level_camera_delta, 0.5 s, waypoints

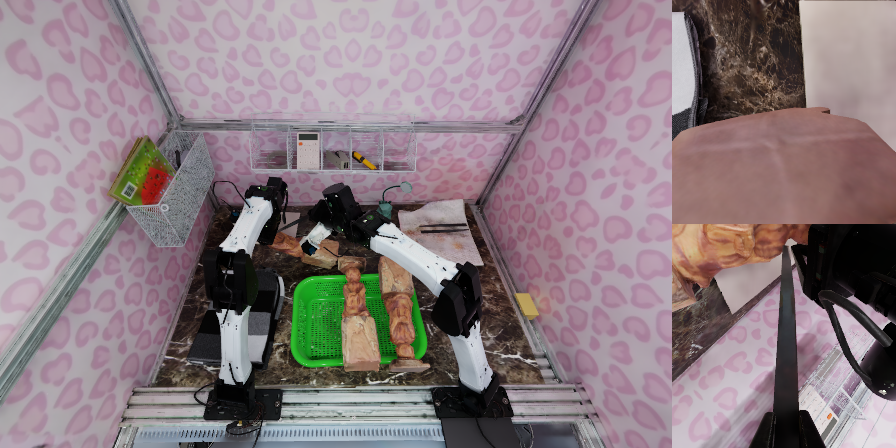R -73 627 569, -58 51 64, -64 -76 3, 15. L -245 748 584, -31 93 21, 14 -17 98, 53. Camera 889, -1 76 65, 100 1 0

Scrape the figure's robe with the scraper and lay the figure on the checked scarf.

R542519493493504494485 L503500500501501500461
